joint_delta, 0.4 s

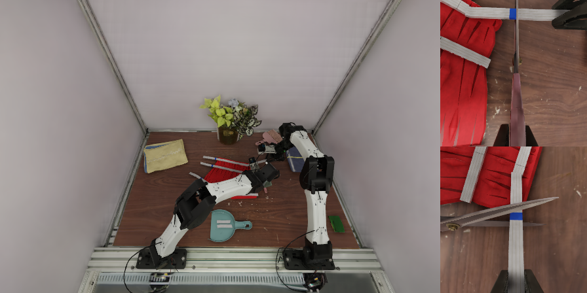R joints 3 141 128 -76 -27 -89, 474 -203 69, -3 45 -89, 100 4 -1, 12. L joints -59 126 100 -29 -17 -65, 336 -142 89, 53 -30 -79, 9 -91 41, 9. Camera -98 64 895, 63 0 -78, 0 -100 0

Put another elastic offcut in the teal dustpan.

R500500500500500500495 L500499501499506500491
